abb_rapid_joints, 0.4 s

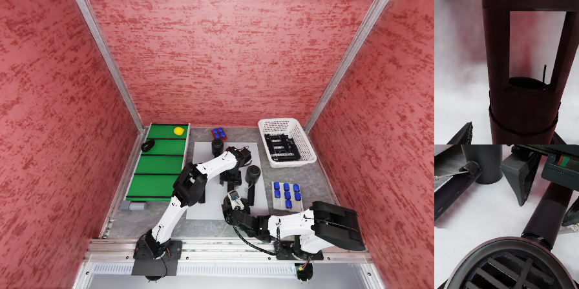R joints 75 87 26 19 39 30, 189 -13 62, 76 39 -51, 47 -88 1, 73. L joints -46 134 114 -74 0 -45, 298 -12 39, -5 5 -100, -3 -100 -5, 57. Camera -119 57 893, 63 0 -78, 0 -100 1
T_ROB_R: MoveAbsJ [75.5,86.8,26.1,18.6,39.4,29.7], vmax, fine, tool0;
T_ROB_R: g_MoveTo 73.3;
T_ROB_L: MoveAbsJ [-46.3,134.2,114.0,-73.8,0.3,-45.0], vmax, fine, tool0;
T_ROB_L: g_MoveTo 57.4;

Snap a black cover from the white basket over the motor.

T_ROB_R: MoveAbsJ [75.7,86.8,26.1,18.9,39.1,29.9], vmax, fine, tool0;
T_ROB_R: g_MoveTo 32.7;
T_ROB_L: MoveAbsJ [-46.2,132.2,114.5,-73.8,0.5,-45.0], vmax, fine, tool0;
T_ROB_L: g_MoveTo 58.3;
